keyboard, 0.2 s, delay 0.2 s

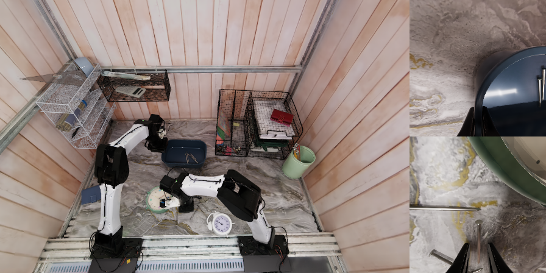R -87 869 282, 1 100 0, -12 0 99, 20. L -234 827 574, 19 98 11, 98 -18 -5, 5. Camera 882, 0 77 63, 100 1 0

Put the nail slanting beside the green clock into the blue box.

R> a1 f1 x20 L> x5
